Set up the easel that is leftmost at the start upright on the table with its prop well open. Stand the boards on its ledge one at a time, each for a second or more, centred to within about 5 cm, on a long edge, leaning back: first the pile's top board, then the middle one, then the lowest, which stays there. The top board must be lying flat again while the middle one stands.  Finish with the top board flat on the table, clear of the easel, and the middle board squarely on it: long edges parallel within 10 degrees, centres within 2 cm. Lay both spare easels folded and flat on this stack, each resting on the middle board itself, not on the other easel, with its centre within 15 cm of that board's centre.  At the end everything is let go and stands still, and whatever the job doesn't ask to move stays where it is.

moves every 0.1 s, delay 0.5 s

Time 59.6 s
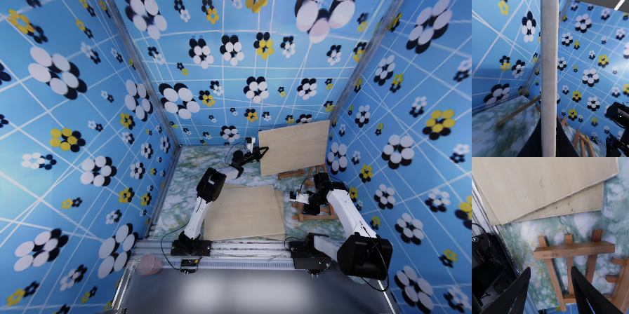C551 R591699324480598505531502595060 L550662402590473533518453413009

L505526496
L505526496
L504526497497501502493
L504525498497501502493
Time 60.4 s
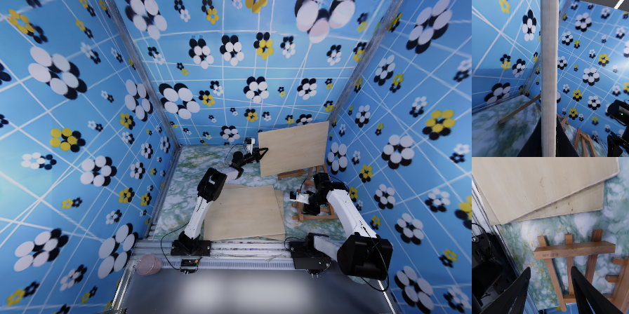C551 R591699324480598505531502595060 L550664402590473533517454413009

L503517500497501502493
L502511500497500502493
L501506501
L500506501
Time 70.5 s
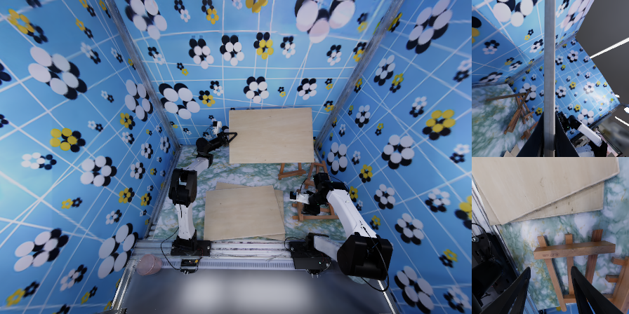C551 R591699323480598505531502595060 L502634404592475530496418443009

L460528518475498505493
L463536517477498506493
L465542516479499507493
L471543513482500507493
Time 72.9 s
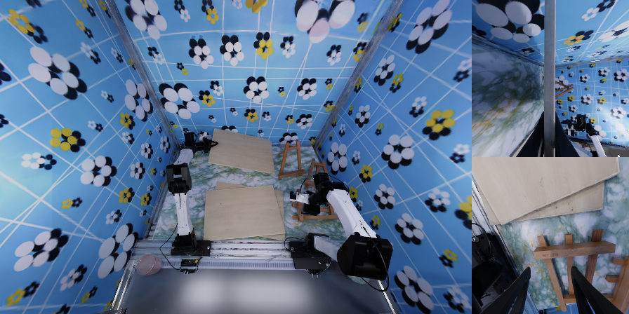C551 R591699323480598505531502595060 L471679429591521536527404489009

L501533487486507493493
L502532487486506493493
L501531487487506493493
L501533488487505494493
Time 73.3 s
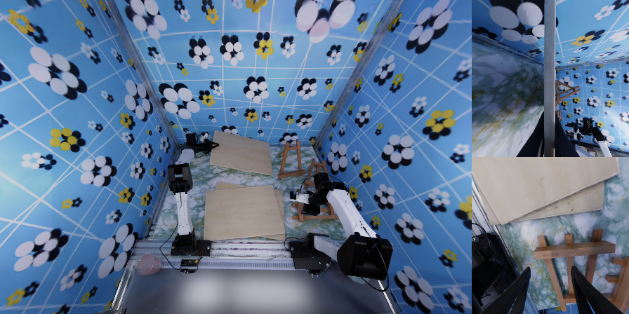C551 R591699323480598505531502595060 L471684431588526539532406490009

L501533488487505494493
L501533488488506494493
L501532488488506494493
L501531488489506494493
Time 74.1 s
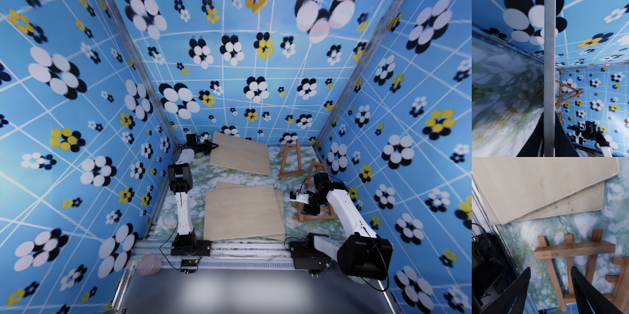C551 R591699323480598505531502595060 L470687431587530540535407494009

L506512488495506496493
L506507490496504497493
L505506493496503498493
L504505495496502498493
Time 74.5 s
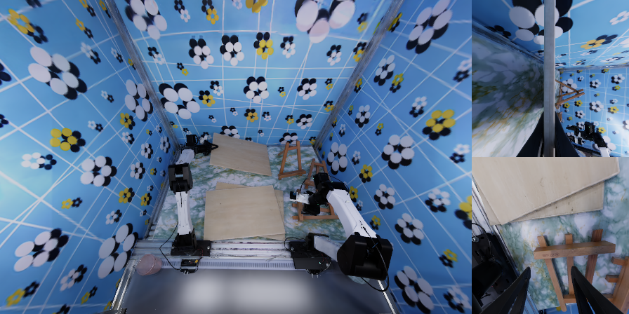C551 R591699323480598505531502595060 L469690431587530539534406498008

L504504496496501498493
L503503497496500499493
L502501498496499499493
L502501498496499499493
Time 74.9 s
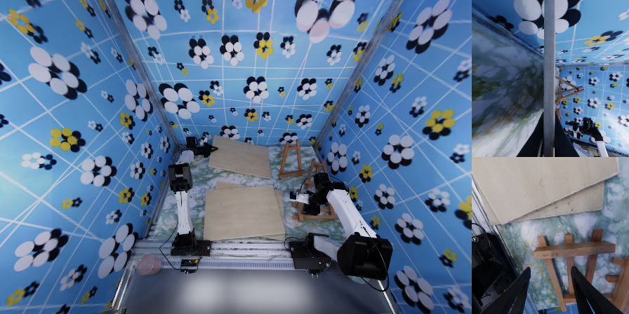C551 R591699323480598505531502595060 L468693430589529535531405498009

L502502498497499499493
L502502498497499499493
L501501499497499499493
hold
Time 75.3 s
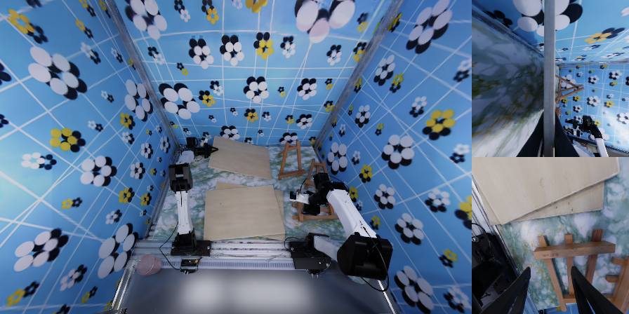C551 R591699323480598505531502595060 L469694429590528534530405498009

hold
hold
hold
hold
L499498501
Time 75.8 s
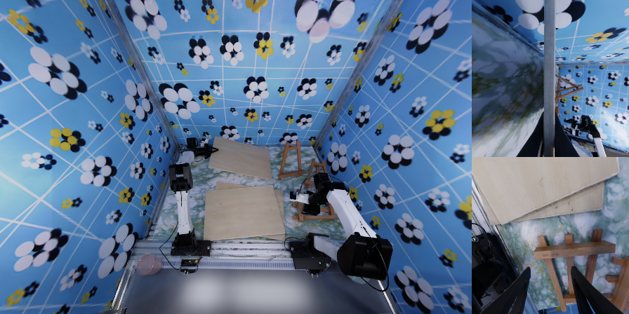C551 R591699323480598505531502595060 L469695429590527533529404500009

L499498501
L500498501503501503517
L502498501507502504517
L501502502507502506535
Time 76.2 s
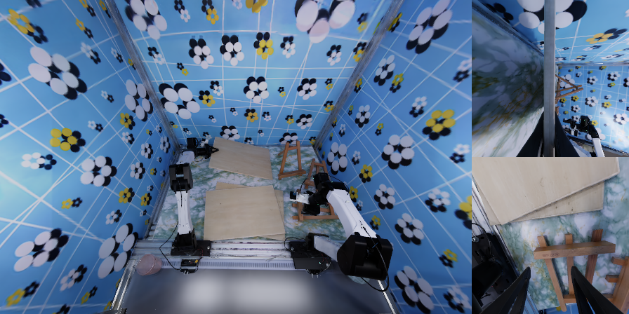C551 R591699323480598505531502595060 L469695429590527533529404501009

L499503505510501508521
L497512507510501513530
L495520509511501518520
L493529510510501523517
L490540510509500526507
L487548508507500527500
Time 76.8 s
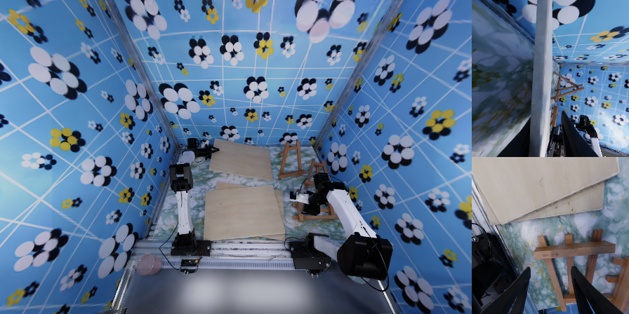C551 R591699323480598505531502595060 L470696427591529531529404505033

L485550508506500527500
L480539509506501523500
L476528510507501518500
L472522508506501513500
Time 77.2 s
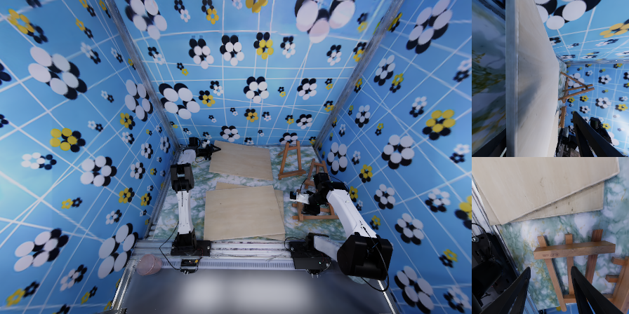C551 R591699323480598505531502595060 L471700427586540531542409501068

L472522506505502510500
L468523506503501508500
L467524505502501507500
L468513504504499504500
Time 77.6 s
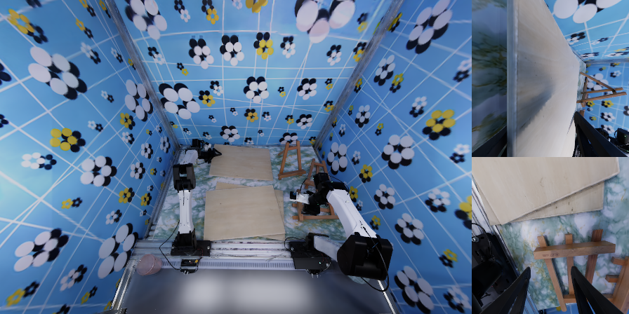C551 R591699323480598505531502595060 L469712426576557530559419501070

L470501505507499502500
L477486500509498501500
L481475494509498500500
L483464490509498499500
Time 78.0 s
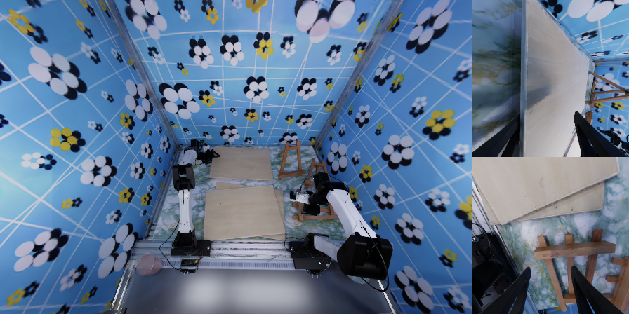C551 R591699323480598505531502595060 L463716426573562530564424502070

L485454494512497498500
L487463500512498499500
L490477504510499501500
L491491509508500502500
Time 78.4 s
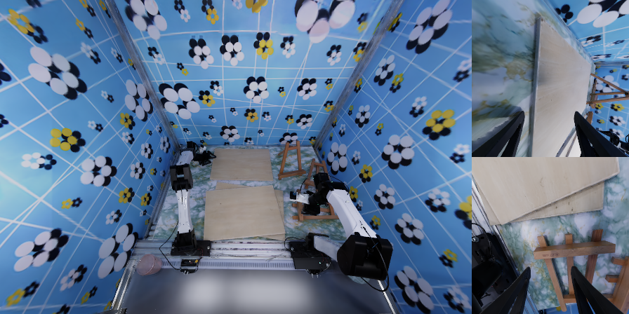C551 R591699323480598505531502595060 L457718425573562531563423505070

L492500507506500502500
L492501506505500502500
L492501506505501502500
L493501505505501502500
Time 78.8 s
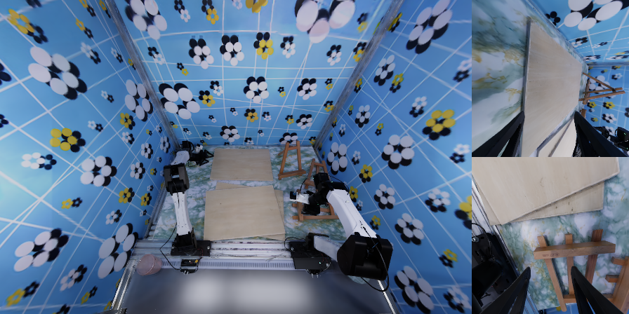C551 R591699323480598505531502595060 L455707420573558535561421505070

L494501504504501502500
L496502504503501502500
L499502503
L500502502
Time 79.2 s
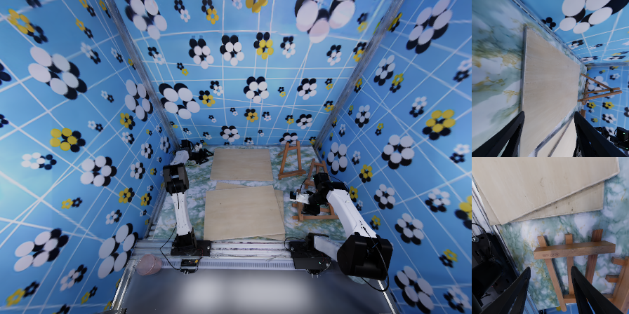C551 R591699323480598505531502595060 L455705421573557537560420503070

L500503501
L500505500
L500506500
L500506499
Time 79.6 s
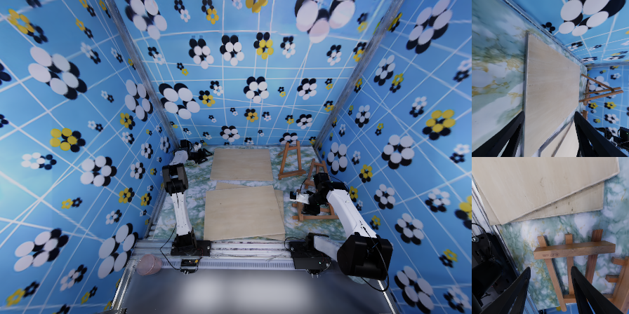C551 R591699323480598505531502595060 L453705422573557538561421500070

L500505499
L501503499
L500502499
L500502499
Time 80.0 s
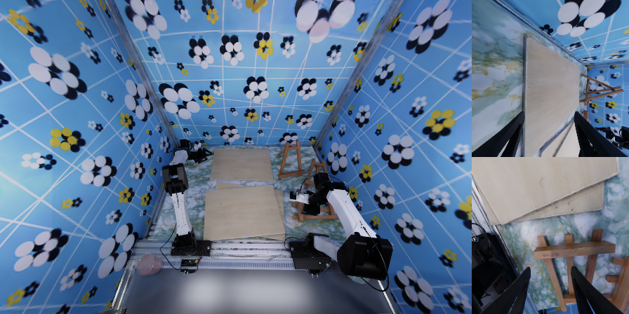C551 R591699323480598505531502595060 L453704423573556539562421498070

hold
hold
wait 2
R489506508500492500500 L498498479496500499490
R477512517500485500500 L495495458492500498490
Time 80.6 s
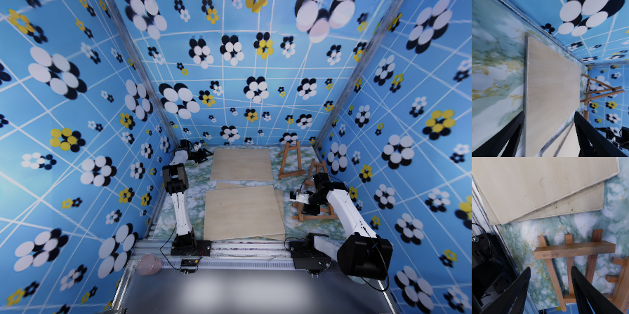C551 R591699323480598505531502595060 L453705423573557539562421499070

R463521528500478500500 L492490434491500497494
R455524538502475500500 L489472423496500497500
R456522541505478500500 L491463421501501496500
R458519543508482501500 L496464421503502495500
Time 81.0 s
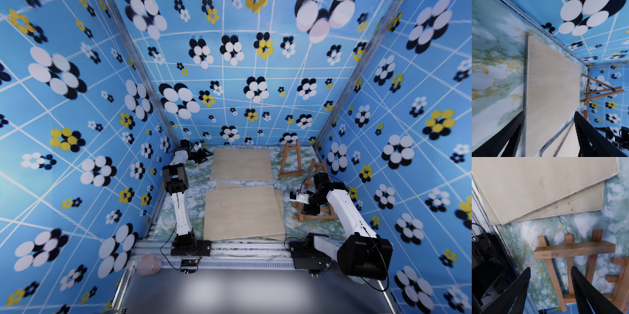C551 R591699324480598505531502595060 L453706422573557538562421500068

R470516535508488501500 L502475420499502492500
R479515527507492501500 L505486416494503489500
R488508519506496501500 L502491416494502488500
R493503514505497501500 L499493416495501489500
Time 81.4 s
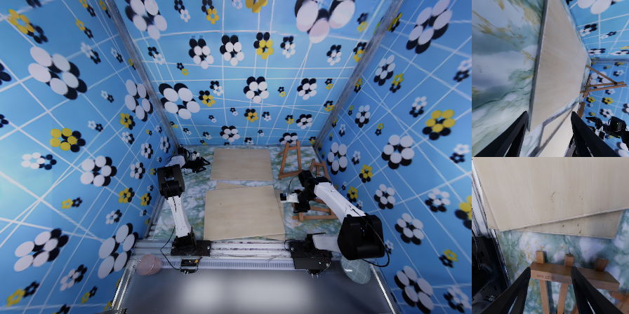C551 R580707329480598494508508599060 L450709402574560530560421513061

R496500509503498501500 L502494415498500491500
R497499507 L506495416502501494500
R497499505 L513496424504501495500
R497499505 L516498432505502496500
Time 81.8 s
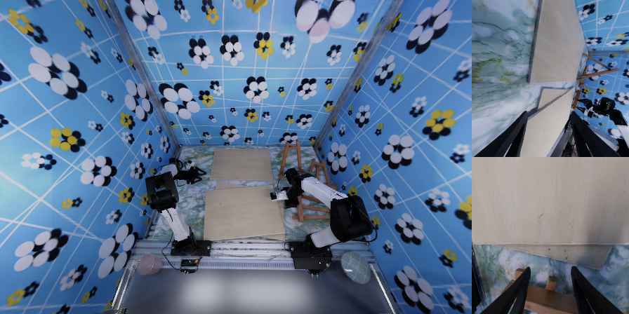C551 R571713336480598494495505600060 L448704377577558528555418517061

R498498505 L516500449505502497500
R498499504 L514502461505502498500
R498499502 L510500476504502499500
L508497485503501500500
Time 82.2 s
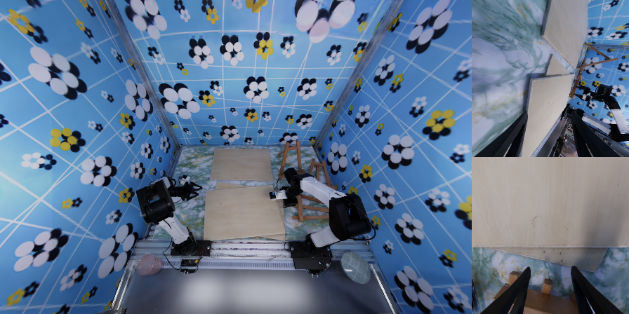C551 R570714338480598496494503600060 L445706351580554527549416523061

L506495491
L506495492
L505496492
L506497492
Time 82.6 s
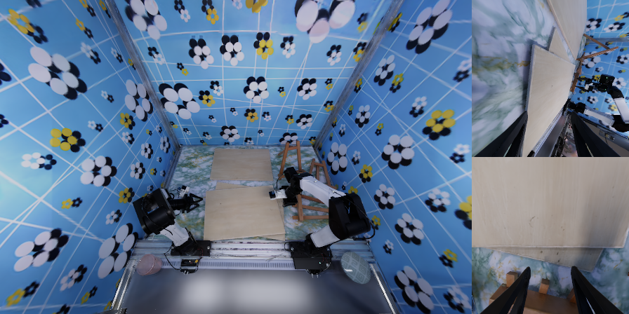C551 R570713339480598497493502600060 L448707337581551529547414520061

L505497494
L503497496
L502498498
L501499498
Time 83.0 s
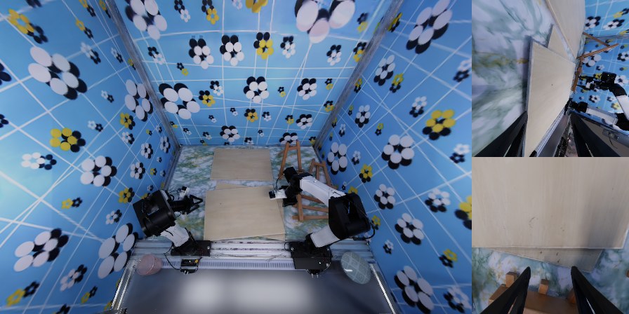C551 R570713339480598497493502600060 L449707335581551530548414516061

hold
hold
hold
hold
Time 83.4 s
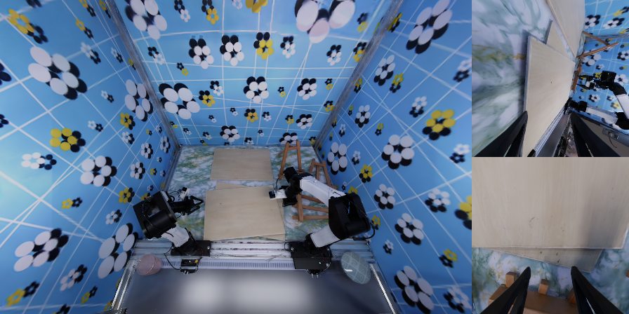C551 R570713339480598497493502600060 L450707333581551529548414516061

R498510499 L499513499
R497519499500501500500 L499526497
R497523499 L500531498
R499524497 L499530502
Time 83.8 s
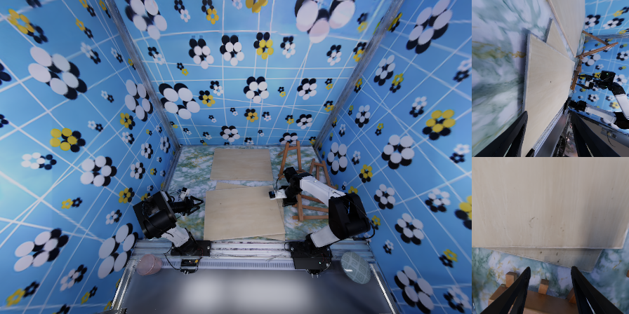C551 R570713339480598497493502600060 L450706333581550529547414517061

R499518499 L498522505503501503500
R499514499 L498517506503501503500
R498513498 L501515505
R498513496 L504514504
R494512495 L507514504
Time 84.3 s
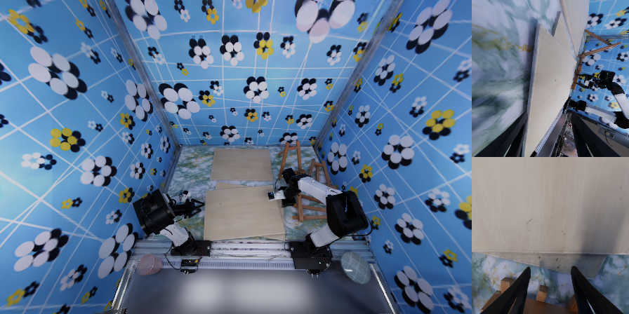C551 R569717339480598497492502600060 L451712331582549528545413520061

R492511495 L508512504
R492509496499502501500 L510509505
R493507496 L512505506
R491505495499501503500 L513502506500499500500
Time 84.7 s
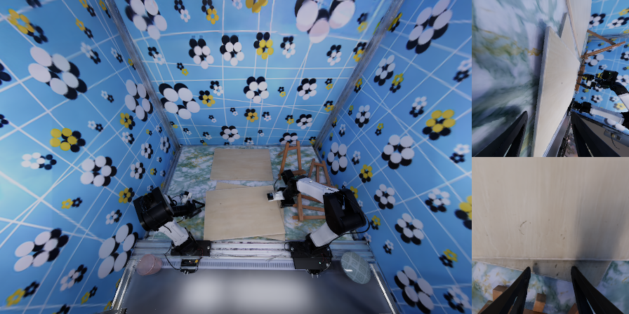C551 R568721340479598498492500600060 L451716332581550530547413517061

R490504495499500505500 L513499505499499500500
R486503495499499507500 L512495504500499499500
R483502495499499508500 L512491504502499498500
R484502495499499508500 L513484503505499495500
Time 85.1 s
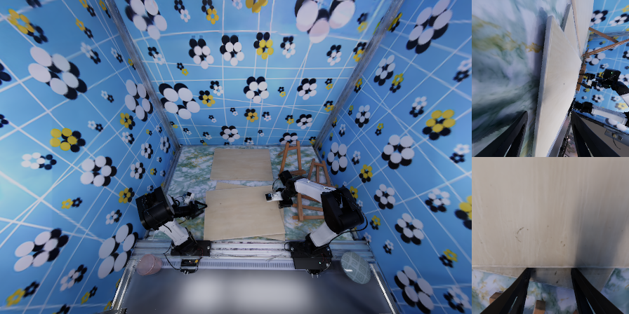C551 R567722340480598498493500600060 L454718331582549529546413517061

R484502494499499508500 L516477503508500492500
R484502494499499508500 L521463503510500487500
R484502494498499508500 L525449504511501483500
R484502493498499508500 L525449504509500480500
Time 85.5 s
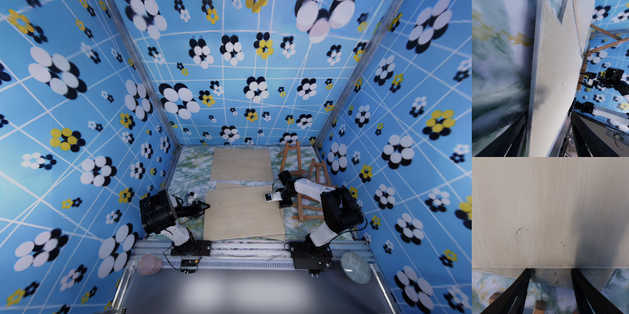C551 R567723340481598498493500600060 L458718331581551528549414516061

R482502493498498509500 L531442505506500475489
R480502493498497510500 L537434506504500470489
R479502492498496511500 L536437505504500469492
R476501492498495512500 L536440504504501466500
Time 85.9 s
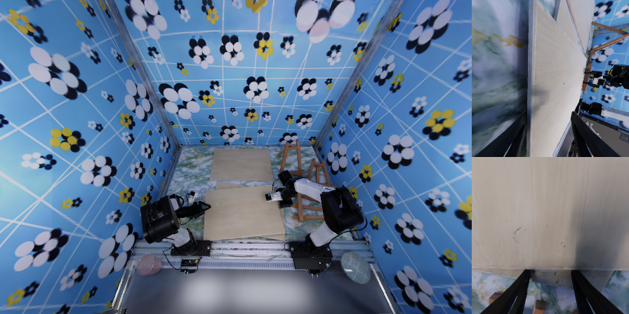C551 R567723341482598499494500600060 L458717331578555530556417509061

R474501492498495513500 L531441501500502468488
R480501493498498511500 L522441503500501476489
R485501494498499509500 L516444505503501483494
R493501494498500505500 L512448507504501487487
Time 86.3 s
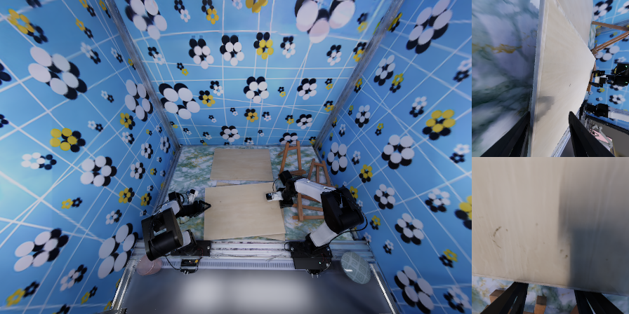C551 R569723341485599499497500600060 L460711332575558533560420504053

R498500494498500502500 L511456506502501488487
R505499494498500499500 L507471506500501492482
R510498494498501497500 L504483506500500495488
R509497495498501497500 L502489505500500496487
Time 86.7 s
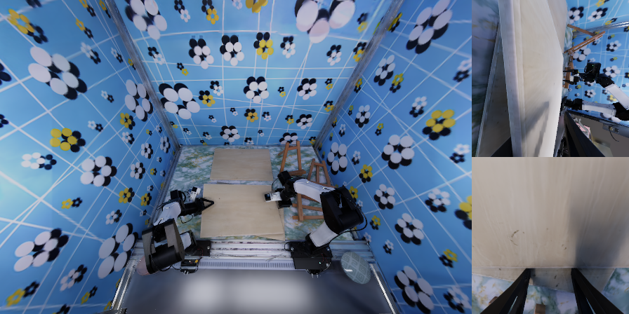C551 R565723340479598499493500600060 L468698331585541533542409504041

R509496496499501497500 L502490505501501496493
R517483496499501497500 L502490505501501496493
R525472497499501496500 L502490506502501496500
R527468497499501496500 L502490506502501497500
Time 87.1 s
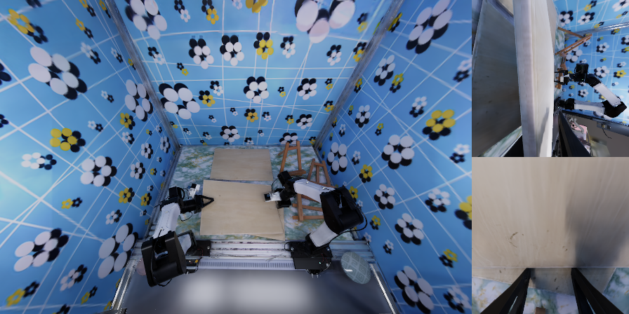C551 R564723340477597499493500600060 L469690332587537534538408503022

R531467501500501495500 L501492506502501498492
R532472499500501495500 L501492506502501498492
R533477497499501494500 L501493505501500498493
R530479497499501494500 L500494503
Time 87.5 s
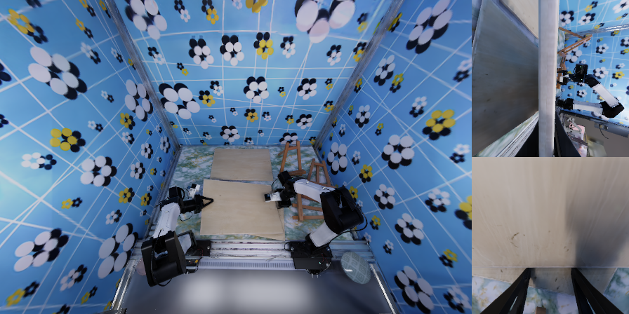C551 R564722339477597497492501600060 L469690331587536534537407505009

R526481497499500494500 L500495502
R524482498500500494500 L500496502
R523484497500501494500 L500497501
R523484498500501494500 L500498501
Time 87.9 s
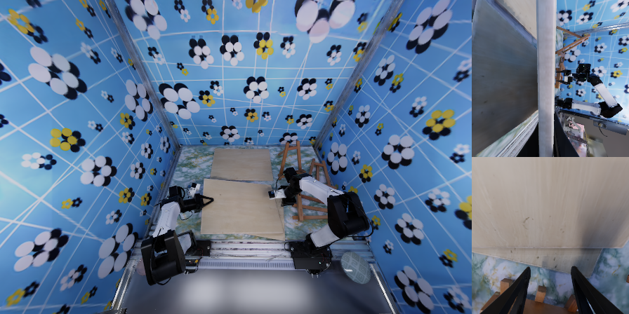C551 R569715340475597498493500600060 L470689332588535533536407503008

R523484498501501495500 L500498500
R523484499501501495500 L500498500
R520485498501501494500 L500498500
R517487498500501494500
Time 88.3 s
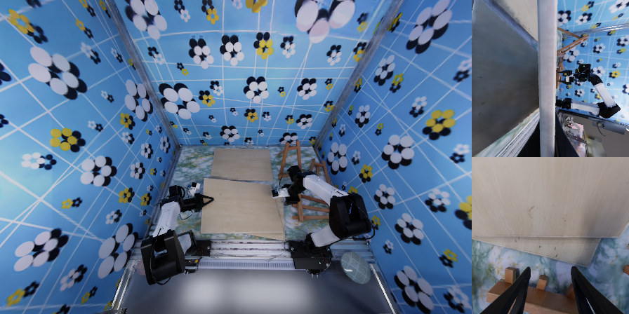C551 R573711340475597497492501600060 L470688333588534533535406504008

R516489497500502494500
R516490497500502494500
R516491498501502494500
R516491498501502494500
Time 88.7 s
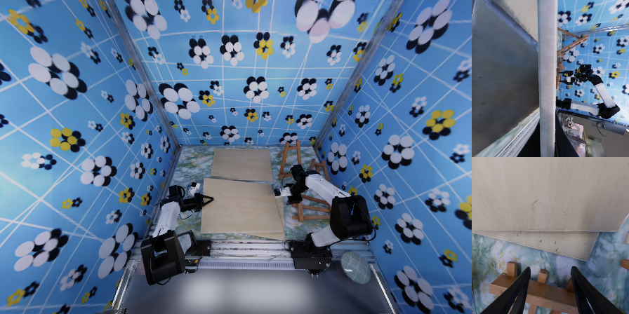C551 R575709341475597497492501600060 L470688333588534533535406504008

R515492499501502494500
R512496499500501495500
R508499499499500496500
R504501499
